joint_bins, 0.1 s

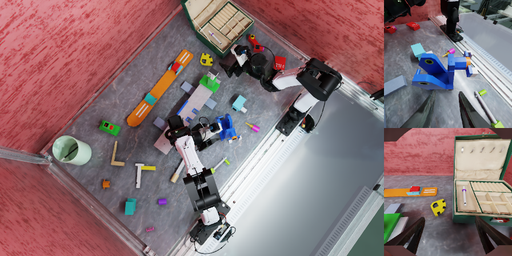R joints 2 90 22 50 1 0, 395 -296 95, 95 1 -32, 1 -100 2, 90. L joints -29 111 74 -57 58 91, 216 15 99, -46 -71 -53, -86 50 7, 38. Camera 149 255 1323, 13 -16 -98, -77 -64 0

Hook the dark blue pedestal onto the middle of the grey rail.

128 128 128 128 128 128 255 128 128 129 127 128 129 107
